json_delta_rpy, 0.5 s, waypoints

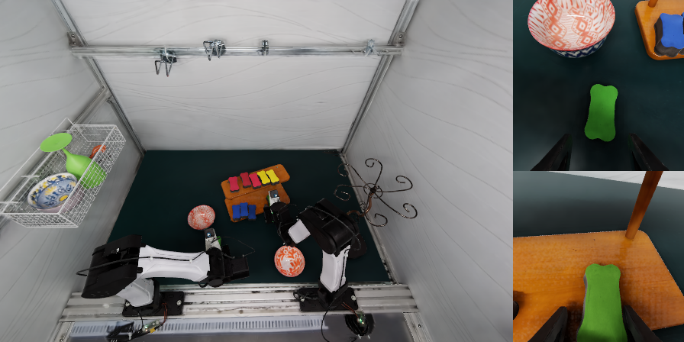R 379 -131 26, 86 18 -48, 22 -98 2, 50. L 163 101 59, 69 18 -70, 26 -97 2, 52. Camera -131 -45 879, 64 -2 -76, -2 -100 1

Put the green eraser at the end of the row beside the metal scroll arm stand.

{"right": {"position": {"x": 6.6, "y": -2.7, "z": 1.6}, "rotation": {"roll": 1.0, "pitch": 0.0, "yaw": -1.1}, "grip": 0.56}, "left": {"position": {"x": 0.0, "y": -1.0, "z": 2.0}, "rotation": {"roll": -0.1, "pitch": 0.1, "yaw": 0.5}}}
